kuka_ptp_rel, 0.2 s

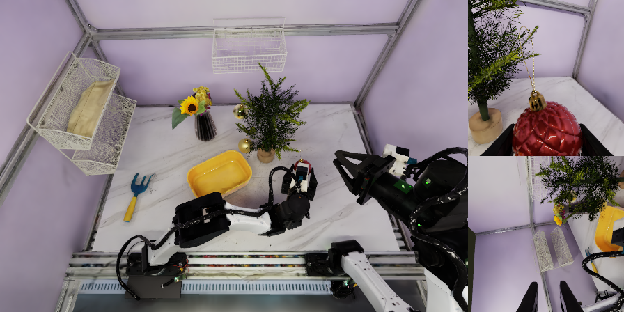R joints 7 40 86 -60 -27 86, 151 -205 448, 79 57 -24, -23 -9 -97, 20. L joints -77 127 79 46 -58 -7, 266 -192 193, 95 -31 -1, -31 -94 11, 56. Camera -128 16 908, 53 2 -85, 0 -100 -3

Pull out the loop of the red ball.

R: PTP_REL {A1 0.00, A2 0.00, A3 0.00, A4 0.06, A5 0.00, A6 0.00}
R: GRIP(19.9)
L: PTP_REL {A1 0.31, A2 -0.01, A3 -0.46, A4 0.46, A5 0.32, A6 0.01}
L: GRIP(51.7)
